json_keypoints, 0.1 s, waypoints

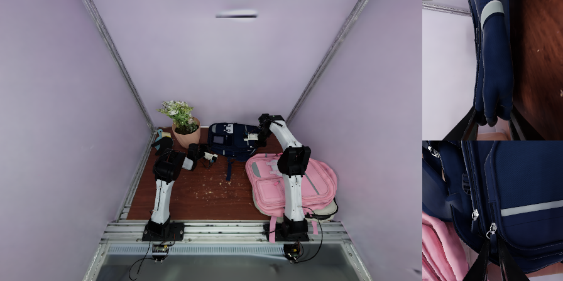R 475 -241 98, 3 16 -99, 97 -25 -1, 12. L 507 70 50, 70 -67 -25, -20 14 -97, 37. Camera -51 61 790, 64 1 -77, 0 -100 -1
{"right": {"points": [471.8, -259.9, 216.7, 459.3, -236.6, 98.5, 490.8, -244.7, 98.0]}, "left": {"points": [423.4, 150.5, 79.3, 501.5, 74.1, 22.2, 513.1, 66.0, 77.0]}}

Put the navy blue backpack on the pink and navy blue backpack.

{"right": {"points": [468.3, -258.6, 229.9, 448.0, -229.7, 111.4, 506.0, -243.5, 113.2]}, "left": {"points": [423.8, 146.4, 80.3, 505.6, 66.0, 43.7, 508.9, 62.9, 63.2]}}
